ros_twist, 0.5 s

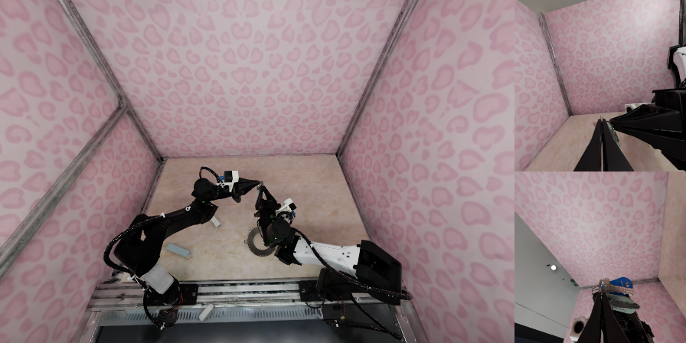R 287 -69 309, 98 11 16, 11 34 -93, 2. L 309 -42 321, 9 -97 23, -98 -13 -18, 2. Camera -101 -45 888, 63 0 -77, -2 -100 -1

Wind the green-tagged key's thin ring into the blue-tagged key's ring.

right_twist: {linear: {x: 0.001, y: -0.001, z: 0.000}, angular: {x: 0.02, y: 0.01, z: 0.00}}
right_gripper: {position: 0.000}
left_twist: {linear: {x: 0.001, y: 0.000, z: 0.000}, angular: {x: 0.01, y: -0.01, z: 0.00}}
left_gripper: {position: 0.000}
